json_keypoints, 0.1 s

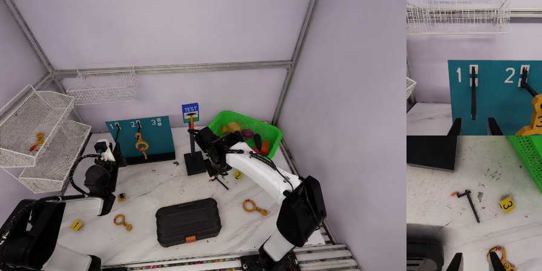R 306 -157 184, 37 -11 -92, 27 -94 22, 24. L 421 266 232, 99 5 13, 6 -100 0, 21. Camera -126 -65 822, 69 -5 -72, -8 -100 -1
{"right": {"points": [260.8, -144.5, 294.2, 299.9, -136.7, 178.9, 311.6, -177.9, 188.4]}, "left": {"points": [302.5, 259.4, 216.3, 422.5, 245.6, 231.5, 420.2, 286.4, 231.6]}}

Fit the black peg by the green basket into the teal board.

{"right": {"points": [278.4, -149.0, 267.3, 307.6, -132.3, 150.0, 325.1, -172.2, 157.0]}, "left": {"points": [295.8, 259.3, 218.9, 415.5, 244.4, 235.6, 413.4, 286.1, 235.7]}}
